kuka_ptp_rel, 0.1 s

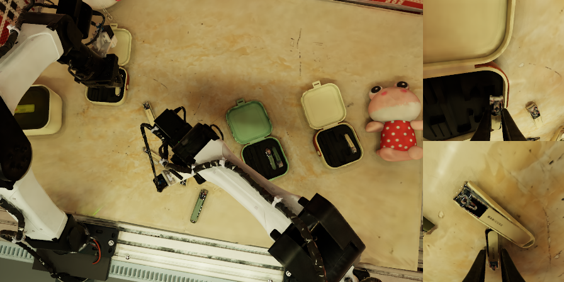R joints 57 125 92 -57 1 -75, 227 34 20, 0 -1 -100, 76 65 -1, 16. L joints 3 121 90 -59 15 -2, 395 288 40, 0 -26 -97, 9 -96 26, 11. Camera 153 -4 750, 18 3 -98, 16 -99 0

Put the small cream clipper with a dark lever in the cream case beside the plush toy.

R: PTP_REL {A1 0.06, A2 0.17, A3 0.10, A4 -0.01, A5 0.01, A6 0.06}
R: GRIP(1.2)
L: PTP_REL {A1 -0.04, A2 0.18, A3 -0.55, A4 0.65, A5 -0.01, A6 -0.04}
L: GRIP(0.1)
